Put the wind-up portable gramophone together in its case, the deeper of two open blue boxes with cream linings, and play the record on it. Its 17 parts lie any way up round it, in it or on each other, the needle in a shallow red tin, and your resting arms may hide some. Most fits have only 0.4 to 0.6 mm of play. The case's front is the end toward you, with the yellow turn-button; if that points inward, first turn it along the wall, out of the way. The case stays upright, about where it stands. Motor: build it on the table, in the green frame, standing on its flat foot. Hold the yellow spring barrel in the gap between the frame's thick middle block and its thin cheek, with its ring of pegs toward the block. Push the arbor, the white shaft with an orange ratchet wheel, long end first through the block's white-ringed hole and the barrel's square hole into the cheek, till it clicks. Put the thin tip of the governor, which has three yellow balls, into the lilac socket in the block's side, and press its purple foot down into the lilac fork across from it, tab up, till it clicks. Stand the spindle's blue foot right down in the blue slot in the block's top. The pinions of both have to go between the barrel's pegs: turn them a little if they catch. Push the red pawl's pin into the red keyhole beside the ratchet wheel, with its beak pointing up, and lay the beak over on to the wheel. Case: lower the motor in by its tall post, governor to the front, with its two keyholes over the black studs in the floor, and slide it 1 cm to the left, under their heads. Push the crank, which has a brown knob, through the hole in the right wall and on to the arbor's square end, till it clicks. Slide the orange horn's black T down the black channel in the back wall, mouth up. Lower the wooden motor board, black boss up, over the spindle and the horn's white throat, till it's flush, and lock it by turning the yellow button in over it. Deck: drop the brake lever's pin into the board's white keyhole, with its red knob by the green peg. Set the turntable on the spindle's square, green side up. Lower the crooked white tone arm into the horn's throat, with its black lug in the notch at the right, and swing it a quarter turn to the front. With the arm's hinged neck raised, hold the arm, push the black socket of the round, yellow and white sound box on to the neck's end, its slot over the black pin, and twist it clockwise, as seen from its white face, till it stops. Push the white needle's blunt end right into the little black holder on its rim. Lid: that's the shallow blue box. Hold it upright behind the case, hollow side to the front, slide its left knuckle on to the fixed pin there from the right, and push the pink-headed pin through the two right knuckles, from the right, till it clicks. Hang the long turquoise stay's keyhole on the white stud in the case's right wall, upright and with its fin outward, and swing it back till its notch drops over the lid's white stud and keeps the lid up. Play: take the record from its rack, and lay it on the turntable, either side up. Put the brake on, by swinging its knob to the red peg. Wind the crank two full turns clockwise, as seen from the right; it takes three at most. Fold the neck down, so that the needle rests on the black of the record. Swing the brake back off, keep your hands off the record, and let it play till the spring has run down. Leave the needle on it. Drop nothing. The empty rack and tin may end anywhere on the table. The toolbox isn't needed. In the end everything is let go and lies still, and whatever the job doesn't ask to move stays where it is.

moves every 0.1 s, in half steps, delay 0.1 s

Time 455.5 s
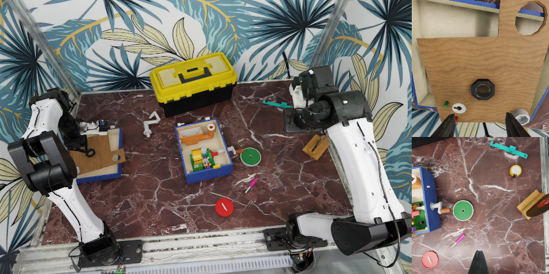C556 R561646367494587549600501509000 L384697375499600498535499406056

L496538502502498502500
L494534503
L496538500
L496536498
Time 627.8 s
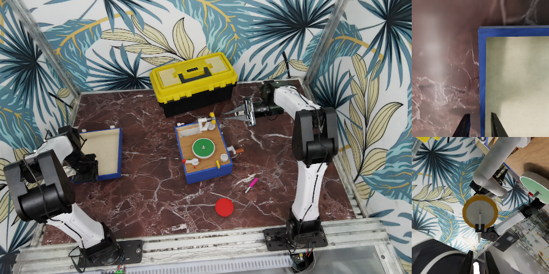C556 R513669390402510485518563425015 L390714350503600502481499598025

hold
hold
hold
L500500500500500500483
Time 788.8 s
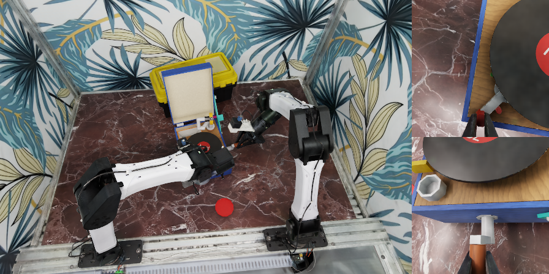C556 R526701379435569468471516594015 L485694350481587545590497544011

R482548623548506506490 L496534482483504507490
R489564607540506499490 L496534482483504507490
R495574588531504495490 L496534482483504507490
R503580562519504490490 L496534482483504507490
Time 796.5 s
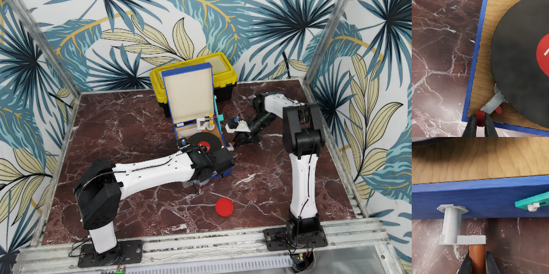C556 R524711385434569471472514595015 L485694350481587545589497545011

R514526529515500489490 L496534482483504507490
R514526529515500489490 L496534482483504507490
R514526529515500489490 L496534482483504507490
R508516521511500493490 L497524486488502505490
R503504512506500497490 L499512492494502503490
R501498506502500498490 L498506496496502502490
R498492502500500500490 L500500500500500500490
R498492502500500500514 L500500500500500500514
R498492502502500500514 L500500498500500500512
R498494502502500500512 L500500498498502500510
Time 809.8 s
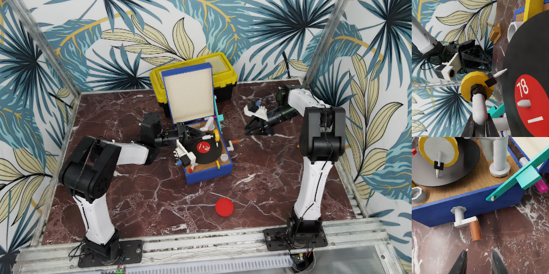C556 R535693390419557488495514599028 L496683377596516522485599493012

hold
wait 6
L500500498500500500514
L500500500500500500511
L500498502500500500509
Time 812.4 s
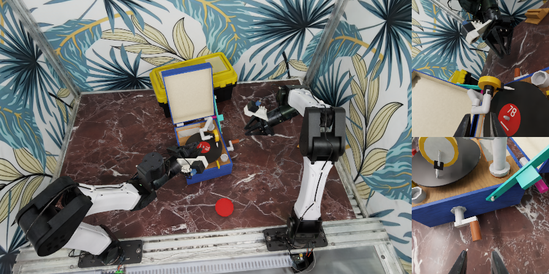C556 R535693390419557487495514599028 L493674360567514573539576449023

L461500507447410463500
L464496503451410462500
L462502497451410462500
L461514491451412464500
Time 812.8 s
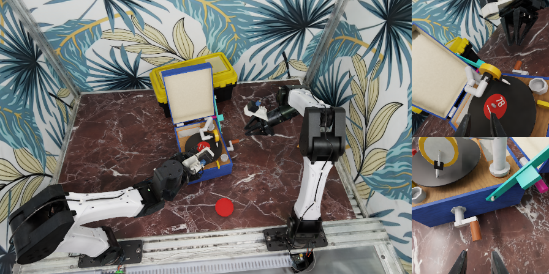C556 R535693390419557487495514599028 L494674358542529586568554449023

L461520485451412466500
L463532481450414470500
L462546475450416474500
L461550467450418476500
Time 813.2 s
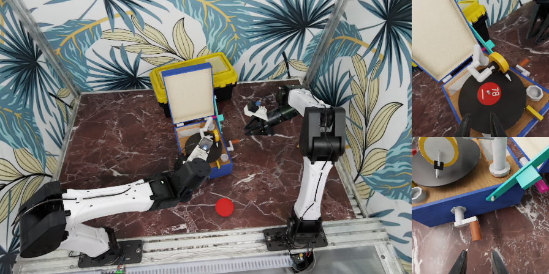C556 R535693390419557487495514599028 L493673356517547586591526468023

L459546462450418478500
L461540459452420478500
L464538455452422476500
L468540451450424478500
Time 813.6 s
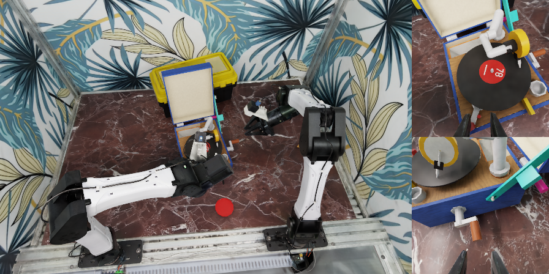C556 R535693390419557487495514599028 L492677352497568573600506499023

L472538452450426478500
L477534460457438482500
L476530470467450489500
L480522480480468498500
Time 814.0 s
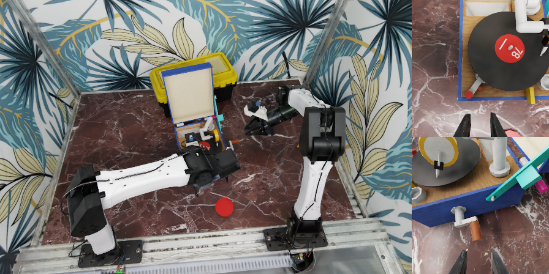C556 R535693390419557487495514599028 L490681346488585552595494531023

L489516491490482503500
L494512500496490506500
L495508508499494508500
L497506510501496508500
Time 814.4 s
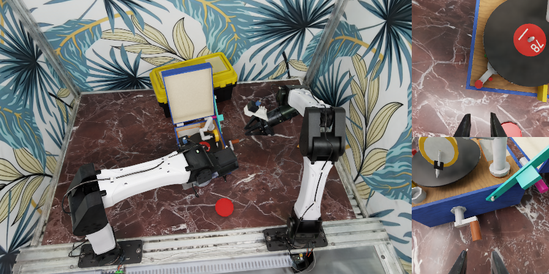C556 R535693390419557487495514599028 L488682343487589544591494540023

L497506512501498508500
L497506512503498508500
L495502510503500506500
L497496508504500504500
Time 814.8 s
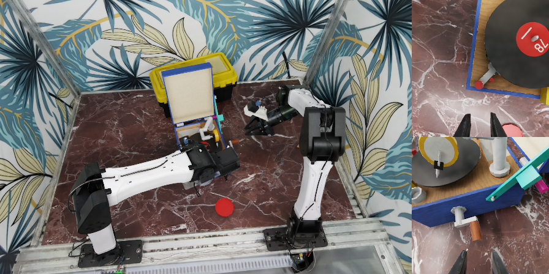C556 R535693390419557487495514599028 L488684344484589543591497541023

L498494506
L498496506
hold
hold
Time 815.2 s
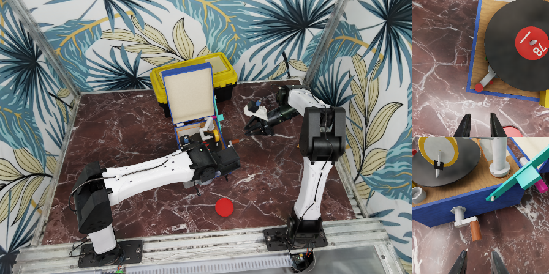C556 R535693390419557487495514599028 L488683344483588544591497542023

hold
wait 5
L495520508
L491534515
L486542519
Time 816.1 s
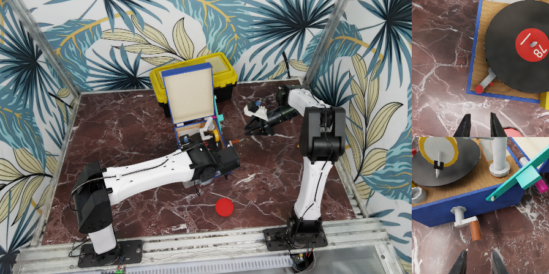C556 R535693390419557487495514599028 L487684345482588544591497542023

L493534517
L501526516
L505522514
L503522512
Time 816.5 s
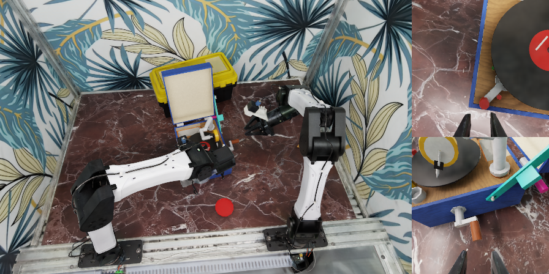C556 R535693390419557487495514599028 L485689348481588543591499542023

L501520510
L501520508
L501520508
L501522510
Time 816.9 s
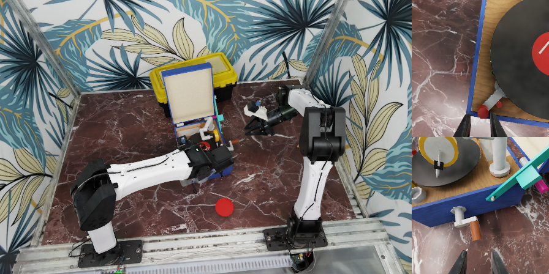C556 R535693390419557487495514599028 L485691349482588544591498542023

L501518508
L502514504
L502508500
L502506498
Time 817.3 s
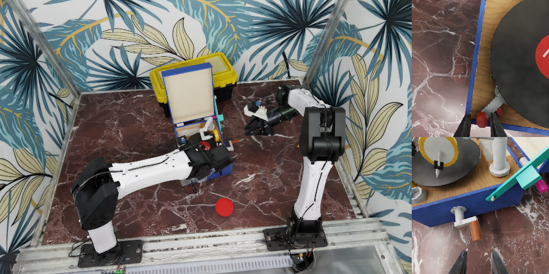C556 R535693390419557487495514599028 L484693350482588544591498542023

L502506498
L502506498
L502504498
hold
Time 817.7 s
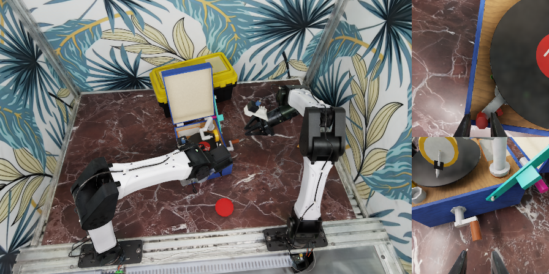C556 R535693390419557487495514599028 L484694350482588544591498542023

L502502498500500498489
L500502498500500500489
L500500498500500500494
hold
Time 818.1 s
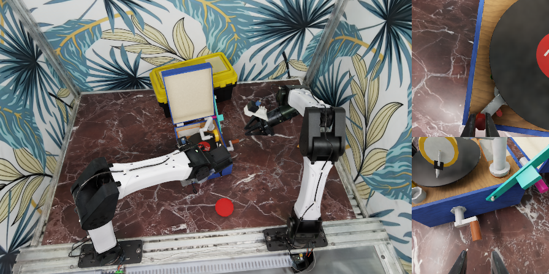C556 R535693390419557487495514599028 L485694351483588544591497542013

hold
hold
L500498498500500500488
L500498500500500500488
L498498500500498500490
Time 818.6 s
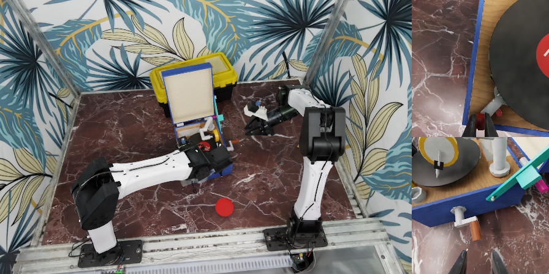C556 R535693390419557487495514599028 L485694351483588544591497542011

L498498500500498500490
L500498498500500500490
L500498498
L498498500
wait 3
L494500501500518500490
L487500507500538500490
L485500509500556500490
L483500513500564502490
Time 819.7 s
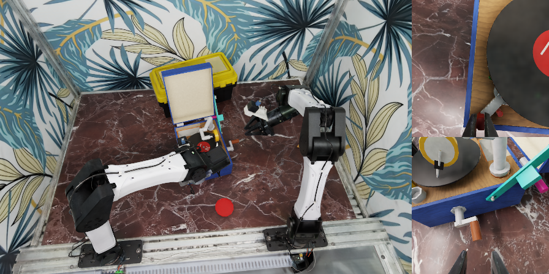C556 R535693390419557487495514599028 L484694351488588547594495534011

L483500515500570506490
L485498517500572506490
L484498519501574508490
L486498519501574508490
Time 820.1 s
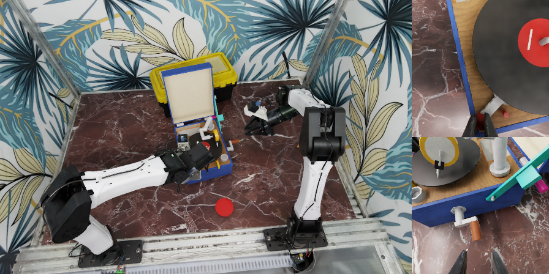C556 R535693390419557487495514599028 L482694353504588548600494503011

L488498521503574506490
L490498521503574506490
L492498521506574504490
L494498522506574504490
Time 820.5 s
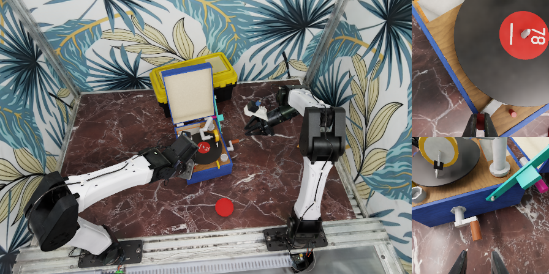C556 R535693390419557487495514599028 L480694355519588544595495470011

L494500522506574504490
L496500522506574504490
L497500516506554504490
L499500510506536504490
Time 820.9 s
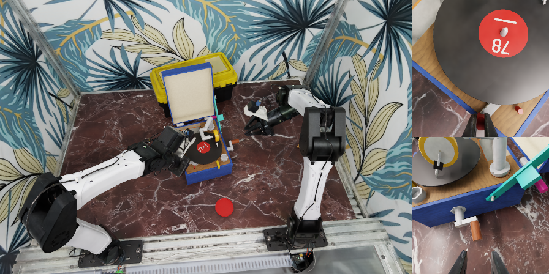C556 R535693390419557487495514599028 L479694358532588536580495441011

L498500504504520504490
L498500504502512502490
L498500502500508500490
hold
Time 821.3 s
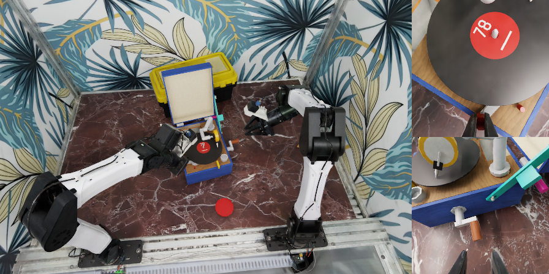C556 R535693390419557487495514599028 L479694359535587534574497433011

hold
hold
L498500502500500500514
L500500500500498500512
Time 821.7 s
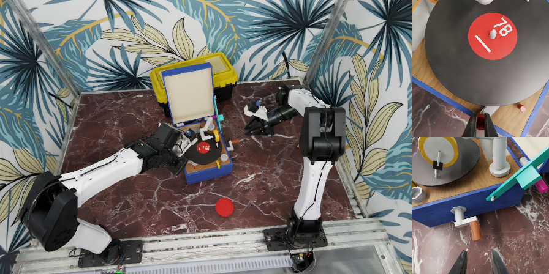C556 R535693390419557487495514599028 L479694359536587533572497431011

L500500502500498500510
L509492509506498497500
L513490513506498495500
L513490513506498495500
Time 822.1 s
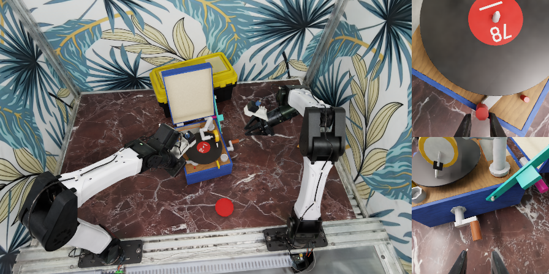C556 R535693390419557487495514599028 L477695357533589531573497431022

L513490511506500495500
L511492509504500494500
L504482500
L495472492
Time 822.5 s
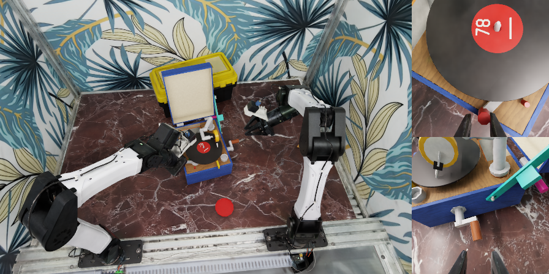C556 R535693390419557487495514599028 L478694358534588533573498431022

L484452481
L474430470
L465410459502498498500
L454406452
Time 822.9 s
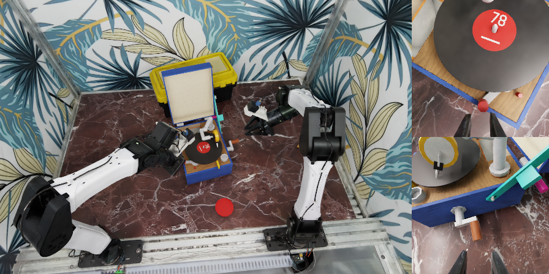C556 R535693390419557487495514599028 L477689357535587534573498431022

L454430452498496502500
L457452456494496503500
L469480467492496505500
L478494478492498505500
